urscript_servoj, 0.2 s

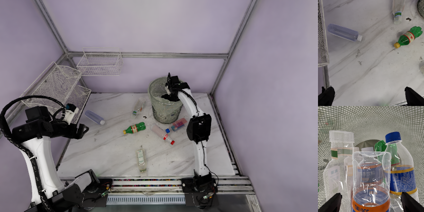R joints 14 127 129 -65 -6 -2, 502 -141 166, 36 22 -91, 33 -94 -9, 81. L joints 28 62 85 -84 24 36, 215 344 294, 57 -14 -81, -24 -97 0, 92. Camera -122 -56 880, 63 -2 -77, -1 -100 2
servoj([0.2499, 2.2252, 2.2445, -1.1404, -0.1124, -0.0315]) # right
rq_move(32) # right
servoj([0.4972, 1.0781, 1.4800, -1.4667, 0.4172, 0.6255]) # left
rq_move(1) # left

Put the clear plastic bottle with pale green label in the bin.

servoj([0.2755, 2.1798, 2.3680, -1.1316, -0.0116, -0.0489]) # right
rq_move(30) # right
rq_move(0) # left
